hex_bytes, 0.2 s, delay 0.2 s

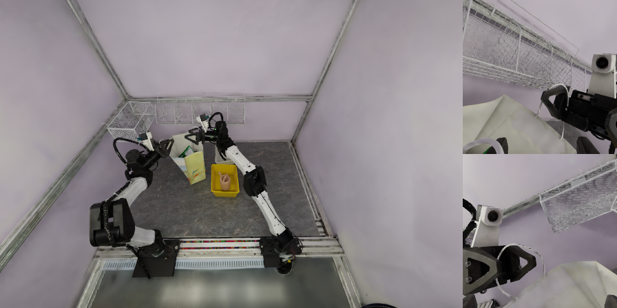R -230 558 604, -99 -12 1, -4 42 91, 93. L -328 565 554, 53 -10 84, 69 -52 -50, 50. Camera 898, 0 77 64, 100 0 0

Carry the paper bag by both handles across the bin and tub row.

8008008008008008000007FD7FA7FD800800800756
